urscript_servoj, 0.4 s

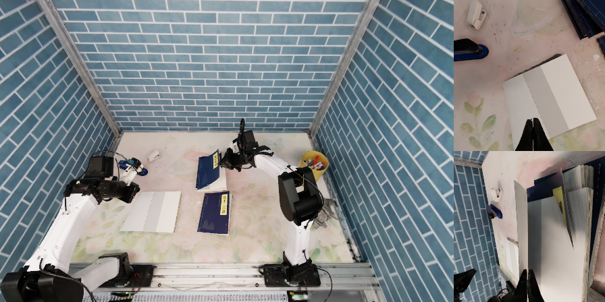R joints 20 112 82 -23 -39 44, 419 -38 132, 22 75 -62, -7 -62 -78, 3. L joints 5 63 55 -54 15 26, 265 280 173, 47 -22 -85, -43 -90 0, 0. Camera -134 -58 887, 64 -1 -77, -1 -100 1
servoj([0.3490, 1.9504, 1.4374, -0.4053, -0.6786, 0.7665]) # right
rq_move(248) # right
servoj([0.0787, 1.1034, 0.9627, -0.9408, 0.2607, 0.4487]) # left
rq_move(255) # left

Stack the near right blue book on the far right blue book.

servoj([0.3474, 1.9756, 1.4053, -0.2533, -0.6286, 0.7763]) # right
rq_move(255) # right
